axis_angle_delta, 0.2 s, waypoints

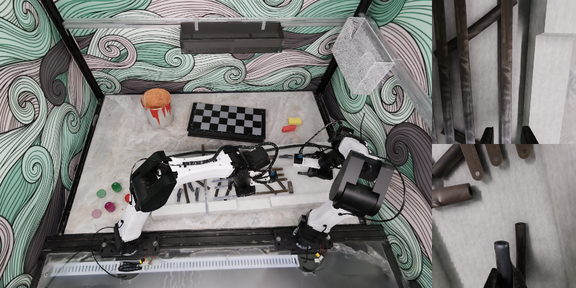R 235 -379 60, 9 22 -97, 97 -23 3, 12. L 168 -116 76, 2 -27 -96, -100 -8 0, 22. Camera -180 21 918, 55 -3 -83, -4 -100 1

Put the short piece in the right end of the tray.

right position: -0.3 0.0 -1.4; rotation: -0.02 -0.55 0.83 0.9; gripper: 0.0
left position: 0.4 -1.0 -1.1; rotation: -0.67 -0.74 0.02 1.6; gripper: 2.1
